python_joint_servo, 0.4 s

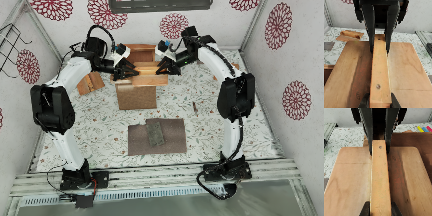R joints 16 116 109 -60 -59 -57, 391 -37 249, -2 88 -47, 100 -1 -6, 19. L joints -11 112 95 -44 69 53, 391 64 247, -2 -95 -31, -100 0 7, 20. Camera -186 -29 861, 53 -2 -85, -6 -100 -2
right.servo_j([0.277, 2.017, 1.904, -1.040, -1.037, -0.989])
right.gripper.move(0.019)
left.servo_j([-0.199, 1.948, 1.665, -0.761, 1.207, 0.931])
left.gripper.move(0.020)

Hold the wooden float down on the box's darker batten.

right.servo_j([0.263, 1.993, 1.916, -0.998, -1.057, -0.981])
right.gripper.move(0.055)
left.gripper.move(0.000)
